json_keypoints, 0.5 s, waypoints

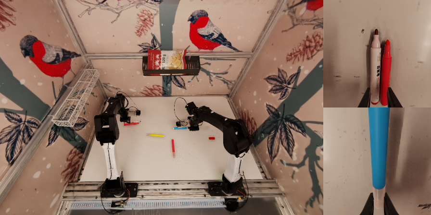R 377 -151 49, 16 3 -99, 99 2 16, 14. L 453 314 41, 6 -16 -99, -99 -13 -4, 23. Camera -118 64 881, 64 0 -77, -1 -100 0
{"right": {"points": [357.7, -154.0, 166.9, 360.5, -151.0, 45.8, 394.2, -150.2, 51.4]}, "left": {"points": [445.4, 332.7, 159.2, 431.4, 310.9, 40.1, 474.4, 316.3, 41.9]}}

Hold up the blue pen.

{"right": {"points": [349.1, -162.0, 145.2, 338.9, -162.0, 25.2, 358.9, -161.7, 25.2]}, "left": {"points": [437.4, 333.7, 159.3, 417.1, 311.1, 41.3, 459.4, 316.5, 40.7]}}
